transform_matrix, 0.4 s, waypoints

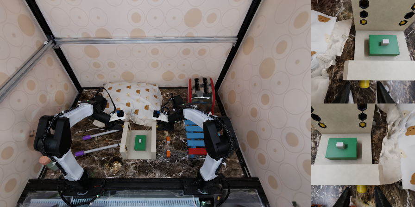R 304 -83 115, 0 70 -71, 100 -2 -2, 39. L 308 143 113, -3 -71 -71, -100 2 1, 40. Camera -151 -56 866, 64 -1 -76, -1 -100 0
right matrix: 0.026 1.000 0.003 0.304 0.714 -0.021 0.700 -0.083 0.699 -0.016 -0.714 0.115; gripper: 0.039
left matrix: -0.008 -1.000 -0.028 0.308 -0.709 0.025 -0.705 0.143 0.705 0.014 -0.709 0.113; gripper: 0.040

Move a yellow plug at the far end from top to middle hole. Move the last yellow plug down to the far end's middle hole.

right matrix: 0.027 1.000 0.002 0.303 0.708 -0.020 0.706 -0.082 0.705 -0.018 -0.709 0.115; gripper: 0.022
left matrix: -0.006 -1.000 -0.025 0.307 -0.709 0.022 -0.705 0.142 0.706 0.013 -0.708 0.113; gripper: 0.022
